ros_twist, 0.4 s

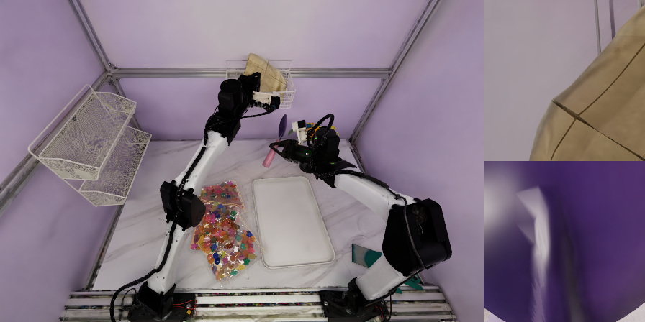R 455 -71 257, 54 81 -22, 38 -48 -79, 21. L 607 -5 444, 87 -46 18, 24 8 -97, 9. Camera -54 58 795, 64 -1 -77, -1 -100 1

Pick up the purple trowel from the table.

right_twist: {linear: {x: 0.000, y: 0.000, z: 0.000}, angular: {x: 0.00, y: 0.00, z: 0.00}}
right_gripper: {position: 0.000}
left_twist: {linear: {x: -0.001, y: 0.001, z: 0.001}, angular: {x: 0.00, y: 0.00, z: 0.00}}
left_gripper: {position: 0.051}
